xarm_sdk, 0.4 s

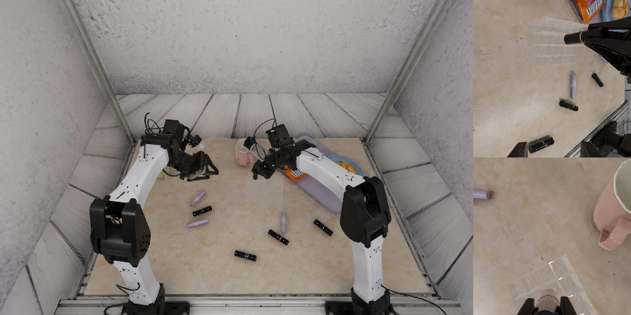R 450 -10 153, 34 50 -80, 82 -57 -1, 19. L 374 149 221, 16 -66 -73, -9 -75 66, 38. Camera -135 61 887, 66 0 -75, 0 -100 0
right.set_servo_cartesian([449.9, -10.1, 153.3, -179.4, -37.3, 54.9])
right.set_gripper_position(176)
left.set_servo_cartesian([374.1, 148.9, 221.4, 138.2, -10.4, 2.1])
left.set_gripper_position(343)

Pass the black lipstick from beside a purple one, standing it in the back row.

right.set_servo_cartesian([464.3, -14.4, 146.4, -179.7, -38.0, 53.4])
right.set_gripper_position(0)
left.set_servo_cartesian([371.0, 156.7, 207.8, 140.9, -9.5, 1.1])
left.set_gripper_position(349)
